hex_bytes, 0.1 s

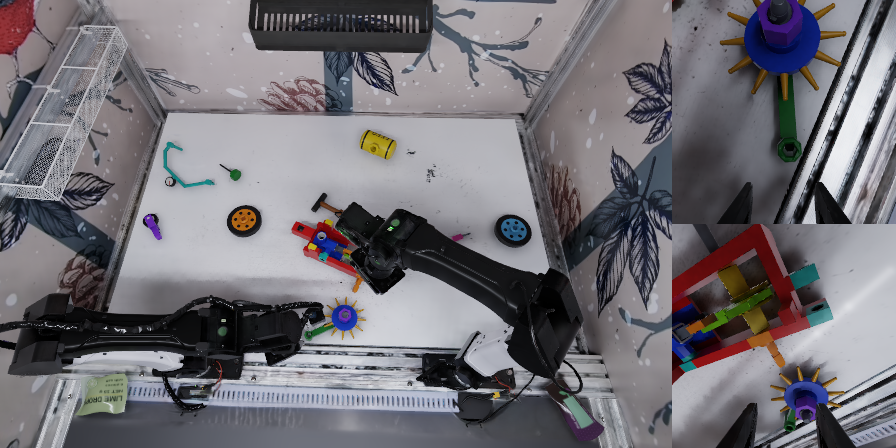R 66 787 270, -10 99 5, 63 11 -77, 40. L -97 850 160, 42 89 19, 36 4 -93, 40. Camera 908, -1 89 45, 100 1 0

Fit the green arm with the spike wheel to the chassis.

80080080080080080091E7FF80F85A8138047C2A20
